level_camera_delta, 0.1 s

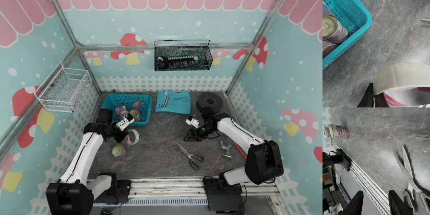R 158 734 340, -68 72 -12, 68 69 26, 35. L -193 706 366, 39 84 37, 70 -1 -71, 4. Camera 881, 1 79 62, 100 -1 0

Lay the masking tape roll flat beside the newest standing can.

R505511493512495494501 L462504485486505516496
